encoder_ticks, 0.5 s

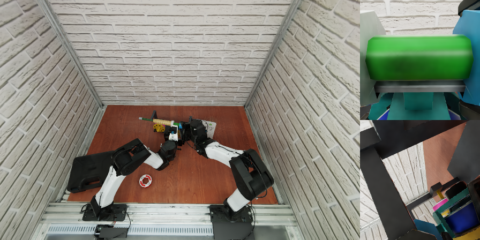R joints 30 92 49 21 -3 109, 413 -65 178, 78 49 -38, -49 11 -86, 39. L joints -49 132 60 69 -37 -1, 429 -36 108, 98 -20 -4, -20 -98 0, 79. Camera -112 -58 881, 63 0 -78, 1 -100 0
2384,3098,2610,2289,2018,3293,39,1494,3545,2733,2834,1623,2032,79

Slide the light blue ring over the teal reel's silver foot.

2385,3100,2611,2289,2022,3293,56,1494,3545,2733,2834,1623,2032,68
